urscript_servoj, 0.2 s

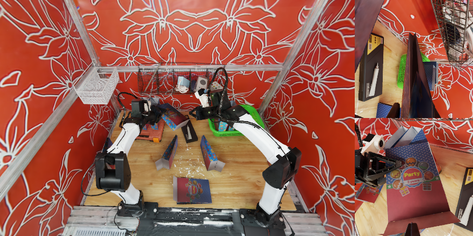R joints 35 106 110 -37 -23 19, 394 49 324, 42 76 -50, 60 -65 -48, 0. L joints -1 90 73 -14 37 -57, 448 205 266, 69 -61 -40, 15 -42 90, 27. Camera -151 72 881, 67 6 -74, 7 -100 -2
servoj([0.6147, 1.8562, 1.9199, -0.6426, -0.3956, 0.3246]) # right
rq_move(255) # right
servoj([-0.0103, 1.5648, 1.2690, -0.2419, 0.6523, -0.9963]) # left
rq_move(181) # left

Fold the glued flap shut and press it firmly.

servoj([0.6308, 1.8851, 1.9809, -0.6757, -0.4292, 0.3455]) # right
servoj([-0.0247, 1.5827, 1.2520, -0.1417, 0.6523, -1.0322]) # left
rq_move(191) # left
